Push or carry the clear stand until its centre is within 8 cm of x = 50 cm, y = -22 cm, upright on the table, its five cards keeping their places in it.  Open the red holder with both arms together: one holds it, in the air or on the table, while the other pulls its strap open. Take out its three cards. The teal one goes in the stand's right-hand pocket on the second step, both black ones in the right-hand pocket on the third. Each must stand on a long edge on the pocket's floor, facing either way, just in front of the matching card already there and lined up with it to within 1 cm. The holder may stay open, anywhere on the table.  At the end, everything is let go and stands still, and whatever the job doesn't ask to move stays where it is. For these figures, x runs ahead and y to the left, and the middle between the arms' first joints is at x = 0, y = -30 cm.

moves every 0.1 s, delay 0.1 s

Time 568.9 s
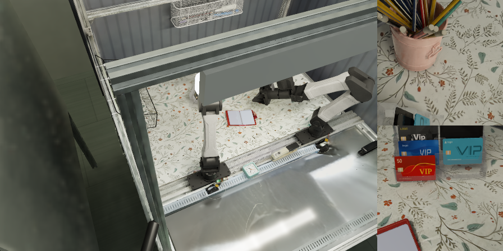C553 R585769499418543538541499591000 L530753530535566567593483468016

L500503459491500499505
L499503470493500499500
L499500475495500499508
L499500478496501499508
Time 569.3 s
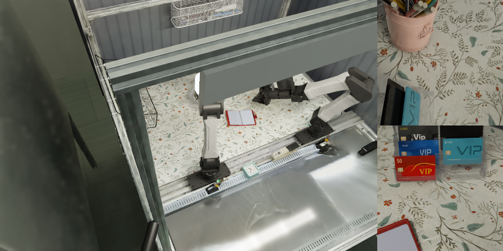C553 R585769499418543538541499591000 L531751521535569563593481469023

L500501477495501499506
L500500478496501499500
L500501481497501499500
L500502483497501499500
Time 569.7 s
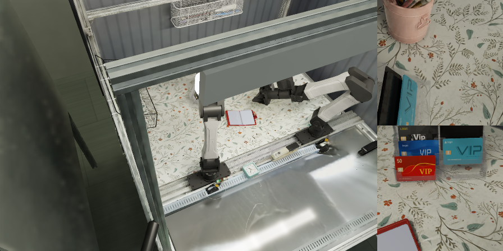C553 R585769499418543538541499591000 L531750515535571561593480470030

L500502485497501499500
L500502486497501499500
L500502485497501499500
L500503487497501499500
